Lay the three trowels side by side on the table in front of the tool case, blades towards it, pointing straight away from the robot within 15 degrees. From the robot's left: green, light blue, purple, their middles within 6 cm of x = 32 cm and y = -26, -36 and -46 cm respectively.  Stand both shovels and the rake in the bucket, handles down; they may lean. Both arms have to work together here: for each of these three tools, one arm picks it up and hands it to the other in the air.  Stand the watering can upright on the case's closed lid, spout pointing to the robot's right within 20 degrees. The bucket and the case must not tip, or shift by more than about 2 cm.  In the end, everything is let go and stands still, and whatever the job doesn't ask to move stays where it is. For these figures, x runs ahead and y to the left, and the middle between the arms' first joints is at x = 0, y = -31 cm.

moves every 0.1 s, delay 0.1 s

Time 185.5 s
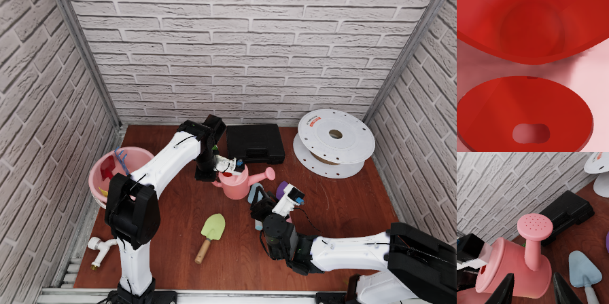C551 R534675350488514598575566500039 L493685367514598511492512401015

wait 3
R500502506499500501500
R499502512
R497504525499500502500
R494505536499499503500
R490504539499499503500
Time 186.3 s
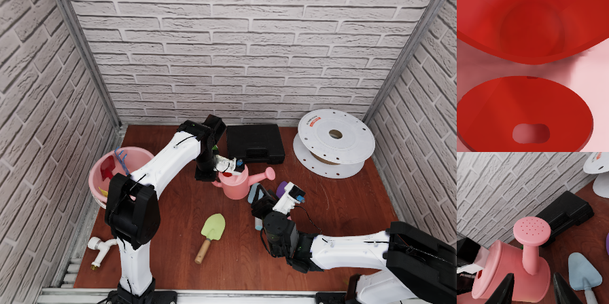C551 R535676354489515598575566498039 L493685367514598511492512401015

R486500536500497503500
R486497525501496503500
R488498518501497503500
R491498511501497502462
R492497509501498502462
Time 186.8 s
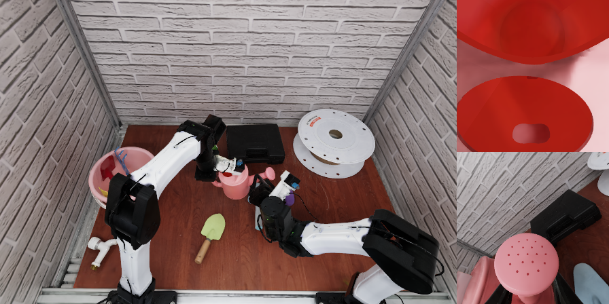C551 R533677363487516598574567499024 L493685367514598511492512401015

R496498507501500501477
R496498507501500501477
R496498507501500501477
R496498507 L499500500500500500540
R496498506 L500500499500500500540
R498497505 L500500499499500499532
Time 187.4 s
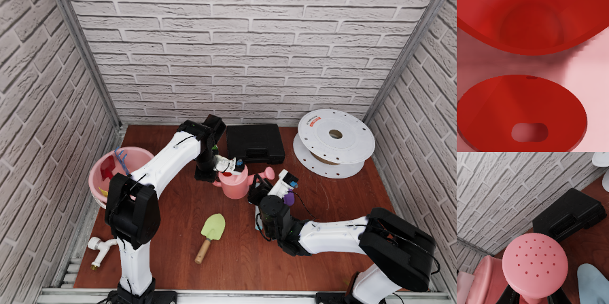C551 R532678365487516598574567499024 L493685368514598511492512401053

R499497502
R499497500
R499497500
R499497500
R499497500
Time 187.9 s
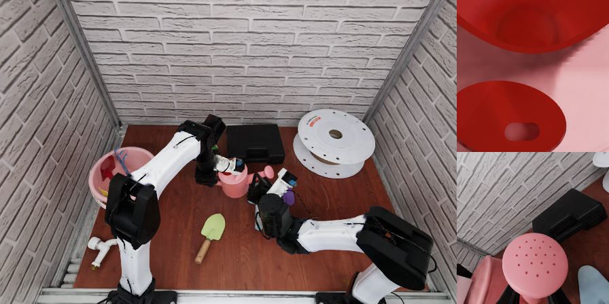C551 R532678365487516598574567499024 L493685368514598511492512401056

R499498500 L499493499
L498487498
R502499507499499501490 L495474494500498500500
R505499514 L492466488499496501500
R511498535498498502490 L489475473497485502500
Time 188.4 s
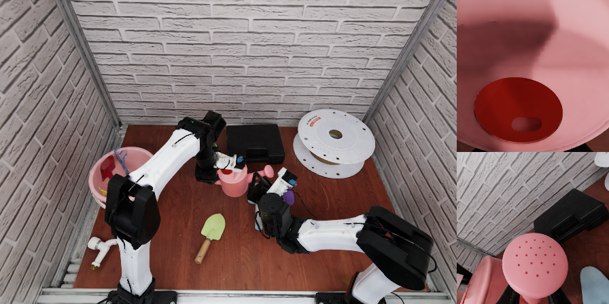C551 R532677366487515598573568499024 L494681368515598512493513401056

R516500550496496502490 L488487460495475502500
R519502563495494502490 L486506444493463503500
R528504572494497500490 L486520428488457504500
R532504576494499501490 L484529423486451504500
R519504569494493502490 L486530435491447504500
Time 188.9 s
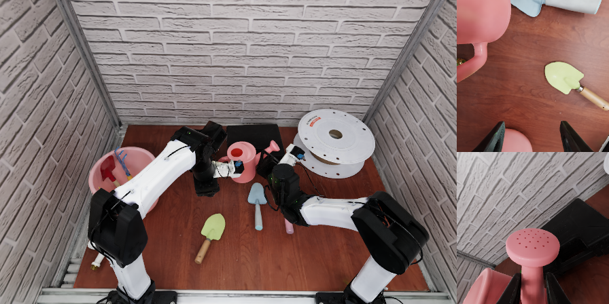C551 R542674390486516598569572498024 L491681351510599509524506403056

R510508564493489502490 L487529444494445504500
R508511563491487501490 L489528448497444503500
R509511564491487501490 L491526451498445503500
R513511565491489501490 L491526452498446503500
R511517556491490501490 L493519465499456503500
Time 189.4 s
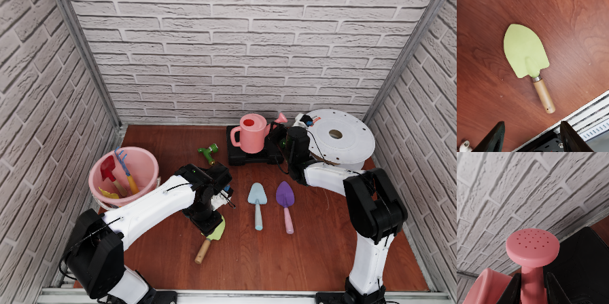C551 R551671421479518596566575500024 L488693326502600499575497434056

R507524548490490501490 L493515475500465502500
R501536528491491500490 L495507489502477501500
R497542513492493499490 L495504495502485501500
R494541501493495499490 L496501498503492501500
R495533498495496499490 L495501498502496502500
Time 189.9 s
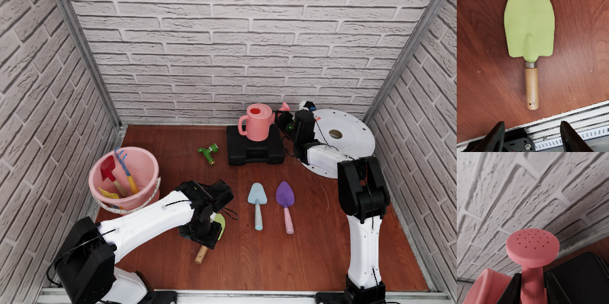C551 R556677438473523593564577500024 L487698318501600497593498462056

R496522498497497499490 L495501498502498502500
R498516497 L494501498
R498514497 L495501498
R498514497 L496501499
R498515497 L497501500
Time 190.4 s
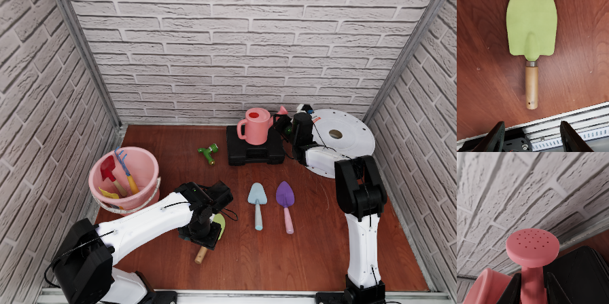C551 R555681438471524593564577500024 L486698318501600498594498465056

R498516497 L498501501
R499516497 L498500501
R499515497
R500510498
R499503499
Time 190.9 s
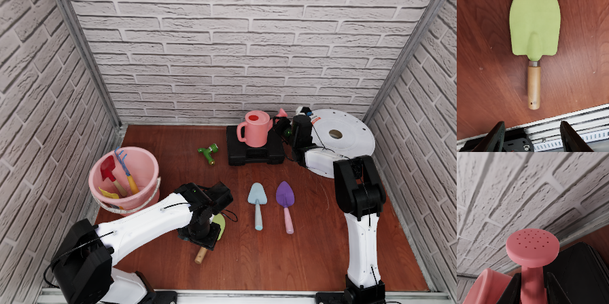C551 R555684438470525592564577500024 L486698318500600499594500465056

R500503499
R500503499
R501503499
R500503499
R500503499
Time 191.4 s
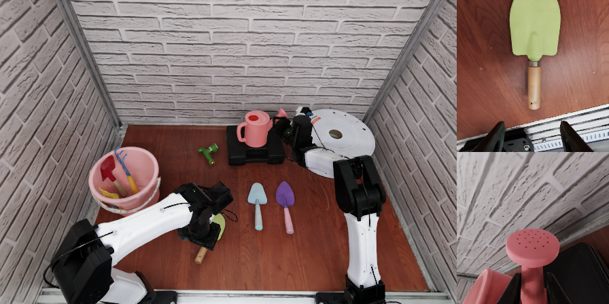C551 R555684438470525592564577500024 L486698318500600499594500465056

R500503499
R500503500
R500503499
R500503499
R500502500
R500502500
R501502500
R500502500
R500502499
R500502499
R500502500
R500502500
R500502500499500500515 L500506500
R501502500499500500515 L501511500
R501501496499500500513 L502526501
R502496494 L504537503
R505490484 L505545504
R508481477504501501500 L508547506501501498500
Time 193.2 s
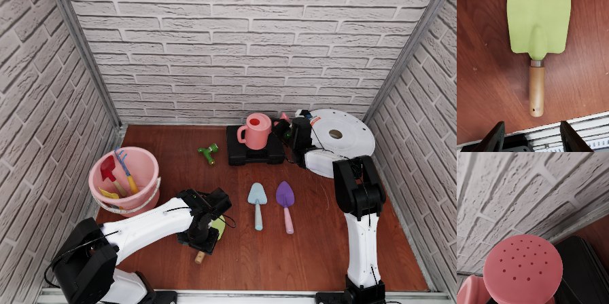C551 R556689436470530591565576497037 L484707316498600497593501464056

R512469464505501502500 L510539509502501497500
R515459457506500502500 L511532510503501496500
R517443452507500502500 L511521510503500496500
R517430451509500503500 L509515508503500497500
R516430463510501503500 L507509506
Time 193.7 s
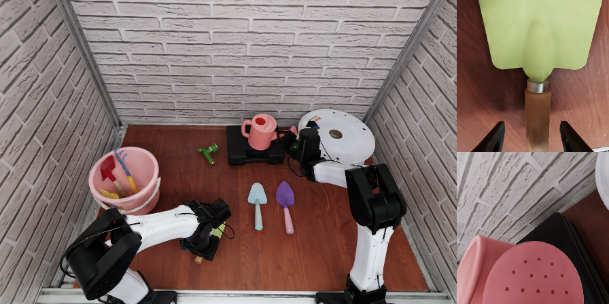C551 R560686419470535589566575494037 L485718316499600498593500463056

R513440473510501503500 L505507504
R508462487507501502500 L503505502
R505481493504501501500 L502505501
R503486497503501501500 L501505501
R503483498504501501500 L500505501
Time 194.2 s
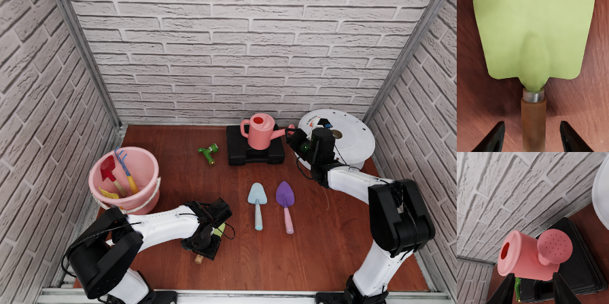C551 R563674410470530590565576496037 L486719318501600500593499463056

R503480499505501502500 L500504501
R503479499506501502500 L500503501
R503479500506501502500
R502481500506501502500
R501486501505500501500
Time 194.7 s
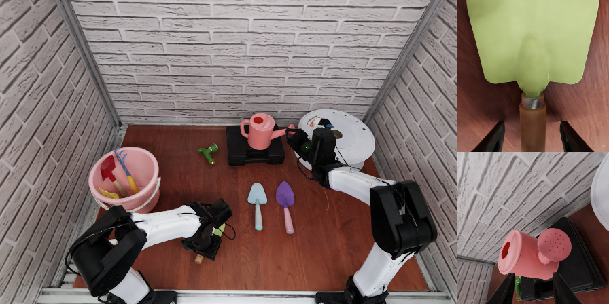C551 R563671410470528591565576498037 L487720318501600499593499463056

R500493501
R500498501
hold
hold
R500502500
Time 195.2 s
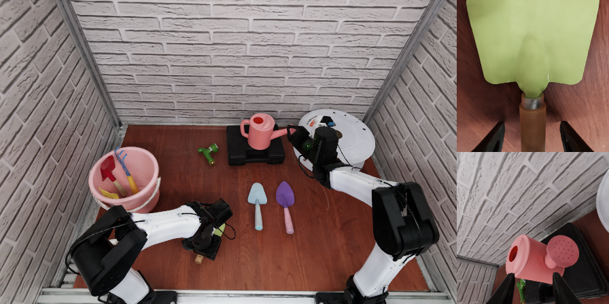C551 R564669410469525592564577500037 L486720318500600499593499463056

hold
hold
R500502500
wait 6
L500500499499500500460
L500500499499500500460
L500500499500500500463
L500499499500500500478
L500499499500500500478
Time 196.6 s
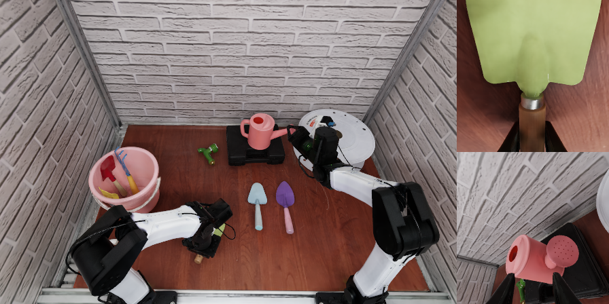C551 R564669410469525592564576500037 L486720318500600499593499463022

L500499500500500500478
L500495500
L500490500
L501474501
L503459503500499500490
L515453518501495498490
L526455530502490497490
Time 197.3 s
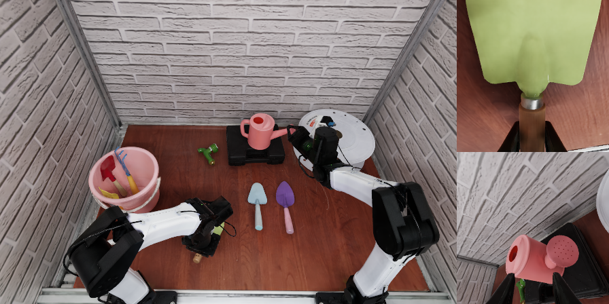C551 R564669410469525592564576500037 L487713319499600498593500464022

L537473544501484498490
L542490553499479500490
L543504555498477501490
L542508554500477500490
L531516539501482499490
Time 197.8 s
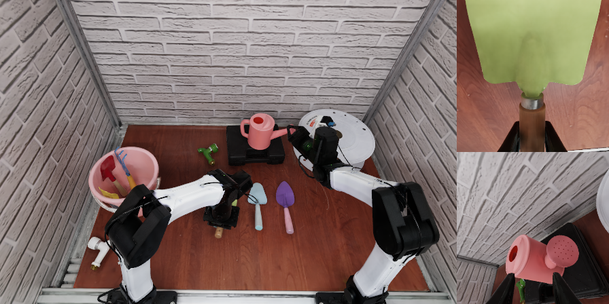C551 R564669410469525592564576500037 L503709336499600498598501482022

L520524527501487498490
L508526514501492498490
L506525511502495498490
L505518509503496497490
L504512508502497497490
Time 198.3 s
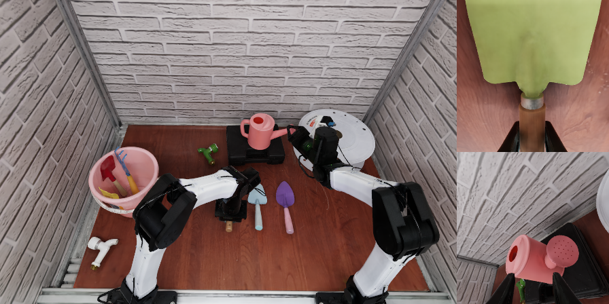C551 R564669410469525592564576500037 L508718343498600497600502494022

L504507507502498497490
L504504507
L502503505501499499524
L501503504500499499524
L501503504500499499521
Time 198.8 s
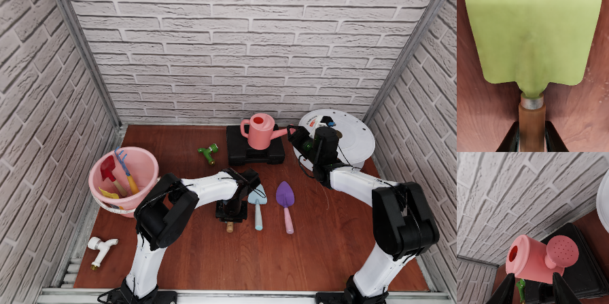C551 R564669410469525592564576500037 L509720344500600499600500495045

L501503504
L501502503
L501500503
L501493502
L502486501
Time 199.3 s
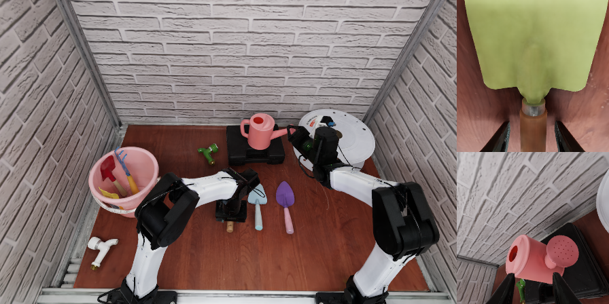C551 R564669410469525592564576500037 L509721345500600499600500496045

L502469501
L502452501
L501448500
L499450498
L497463495
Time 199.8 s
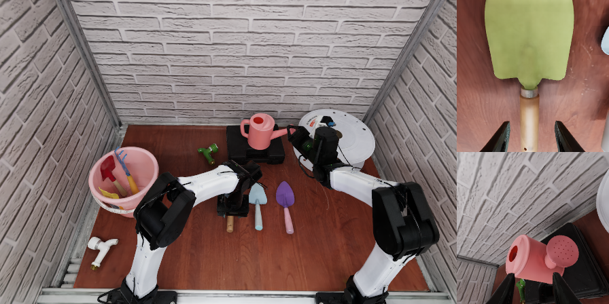C551 R564669410469525592564576500037 L510711347500600498600500496045

L496475495
L497483495
L499484497
L500484498
L501484499
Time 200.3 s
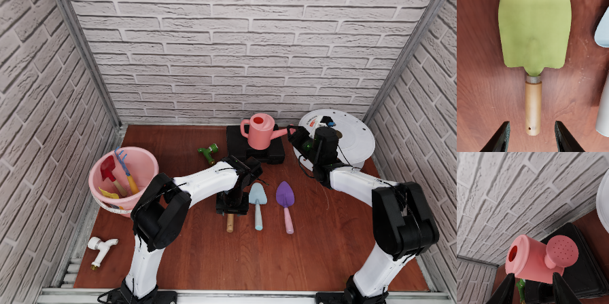C551 R564669410469525592564576500037 L509708345498600497600502496045

L502485500502500498500
L502489501
L502495501
hold
L500502499
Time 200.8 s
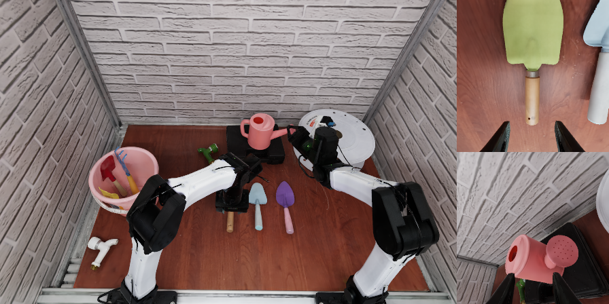C551 R564669410469525592564576500037 L509704345500600499600500496045

L501502499
L501502499
L501502499
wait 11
R498504501500504501500
R497508502500507501500
R494520504501516502500
R490527506502523503500
R489528511504527503500
R495523516505529504500
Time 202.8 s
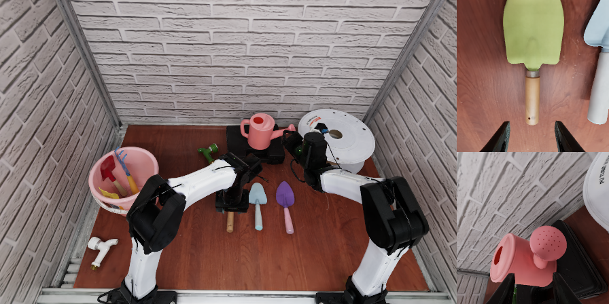C551 R561679411481529594565575490037 L509704346500600499600500496045

R505508524507524504500
R508491531509518505500
R508480532510512505500
R504480530509507504500
R503485522506504504500
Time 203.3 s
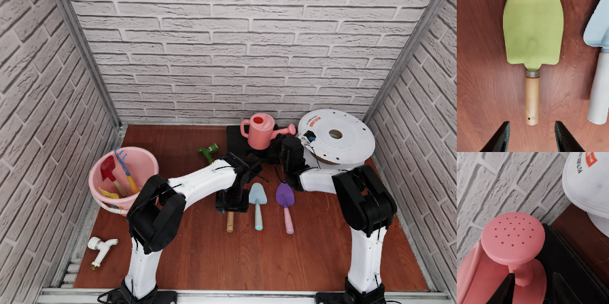C551 R559688418501528596562575478037 L509704346501600499600499496045

R503489516505503503500
R503490509504503503500
R500490507503502502500
R500490505503502502500
R500490505503502502500
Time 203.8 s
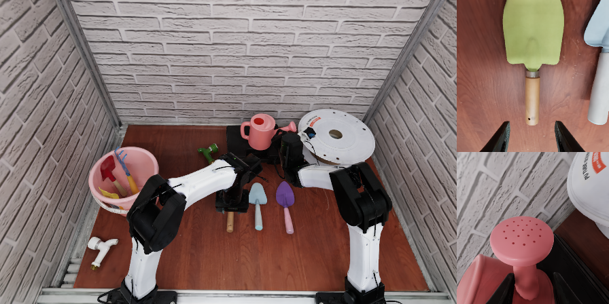C551 R560688422502526597561576478037 L509704346500600499600500496045

R500491505503502502500
R500491505503502502500
R500492504503501502500
R500494502
R500496501
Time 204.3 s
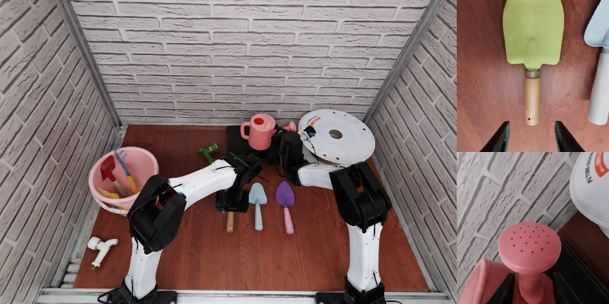C551 R560686423503524597560577479037 L509705346500600498600500496045

R500497501
R500498501
hold
hold
hold
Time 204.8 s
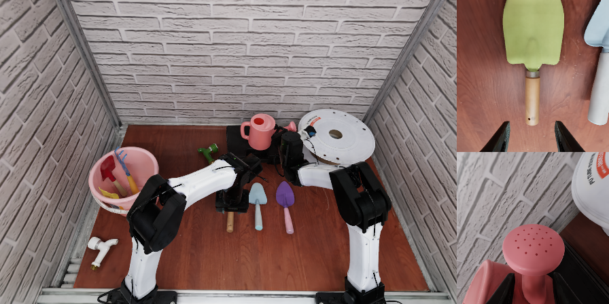C551 R560685423503523597559578480037 L509705346500600498600500496045

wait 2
R500501501
R500501503
R500501504
R500502504
R500502502499500500463
R499502501499500500463
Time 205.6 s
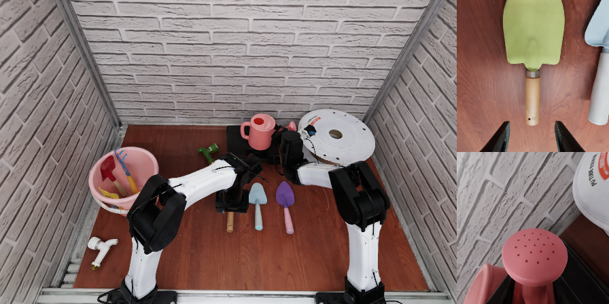C551 R560685425504522597559578480025 L509705345500600498600500496045

R499502500499500500476
R499501500499499500476
R499501499499499499476
R498499501
R498497502499498499490
R497496508499494499490
R496493513499491500490
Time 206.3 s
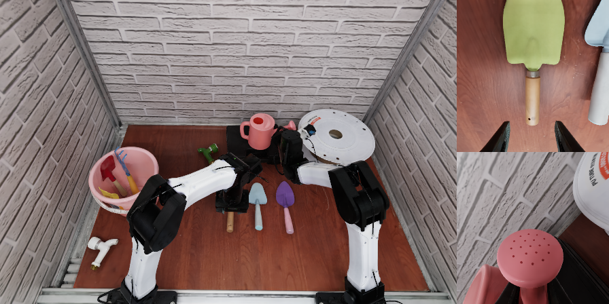C551 R560685425503523597559578480025 L509705345500600498600500496045

R494494518500487500490
R491496520500485499490
R489502516500485499490
R488506512499486498490
R489505506500489498490
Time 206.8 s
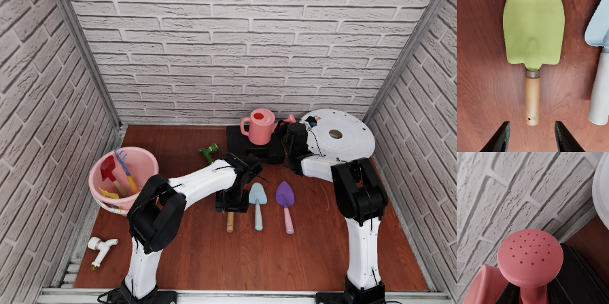C551 R560685433491524597560579486025 L509705345500600498600500496045

R490502503500492499490
R492501500501495499516
R493501499500496499516
R495500499500497499514
R495500499
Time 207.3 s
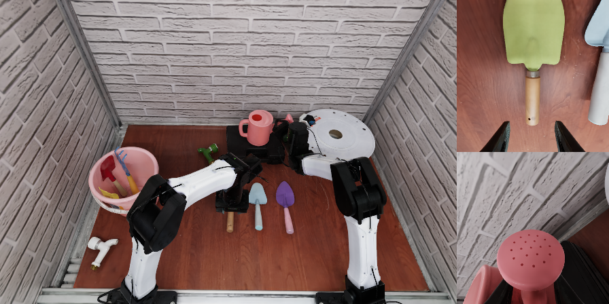C551 R559686434486524596561579489040 L509705345500600498600500496045

R496500500
R496500500
R497500500
R498502499
R499502497
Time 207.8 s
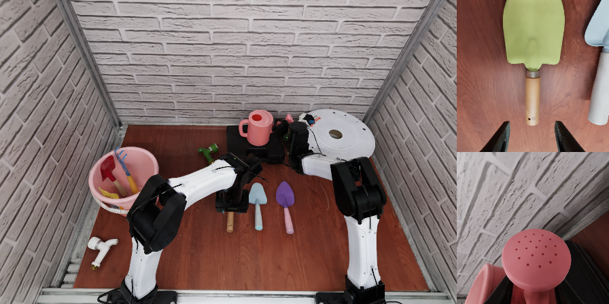C551 R558685434485523596561579490040 L509705345500600498600500496045

R500501495
R502499488
R504498481
R506493471
R507480466
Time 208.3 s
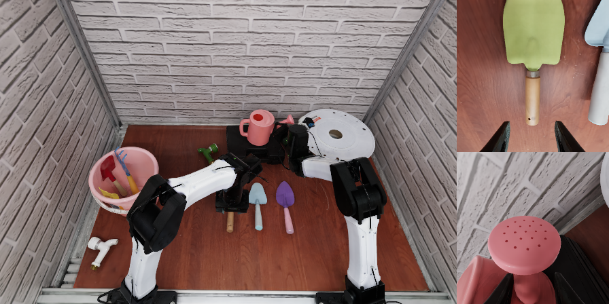C551 R559690430485528595562577487040 L509705345500600498600500496045

R508465459505501501500
R507456454506500502500
R506448451507500502500
R506445450506500502500
R505453460505501501500
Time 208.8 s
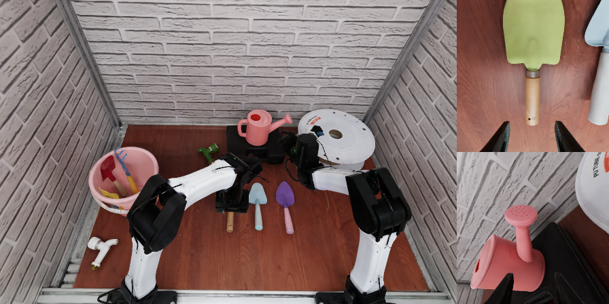C551 R562682415484527595562577489040 L509705345500600498600500496046

R505467469503502501500
R504487481
R503502487497502499500
R503505490497501499500
R502501491
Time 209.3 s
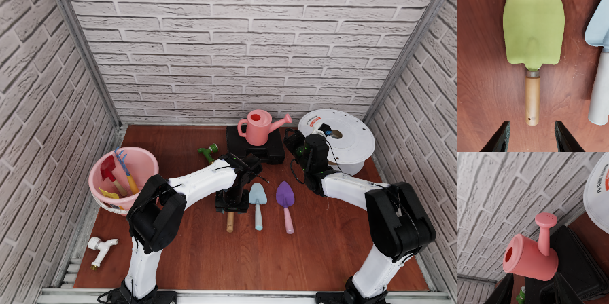C551 R563671408484523596562578492040 L509705345500600498600500496046

R502499492
R502498492
R501497493
R501494495
R500495498
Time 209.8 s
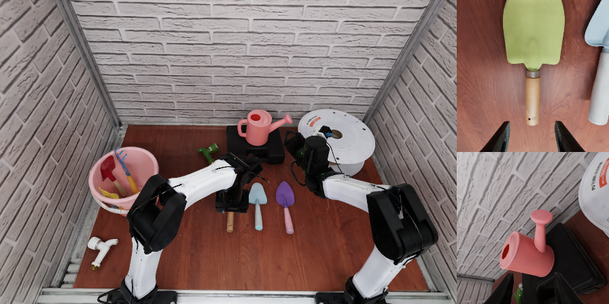C551 R563672406484524596562578491040 L509705345500600498600500496046

hold
hold
R500502500
hold
hold
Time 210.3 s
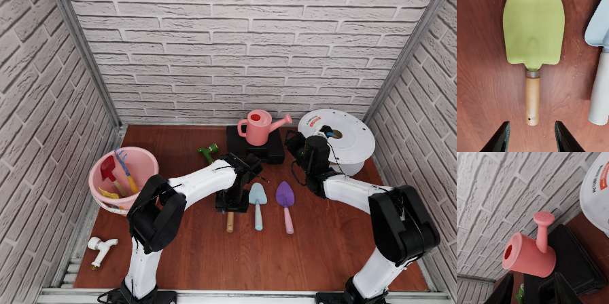C551 R563671405484523596562578491040 L509705345500600498600500496046

hold
hold
hold
hold
hold
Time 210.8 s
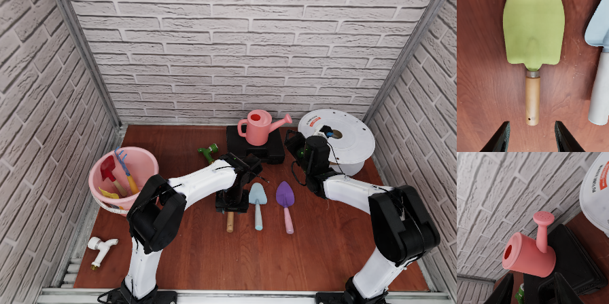C551 R563671405484523596562578491040 L509705345500600498600500496046

hold
hold
hold
hold
hold
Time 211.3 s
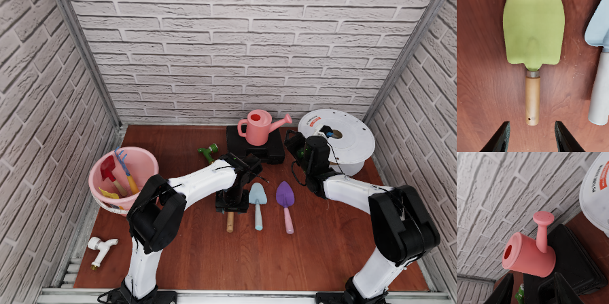C551 R563671405484523596562578491040 L509705345500600498600500496046

done
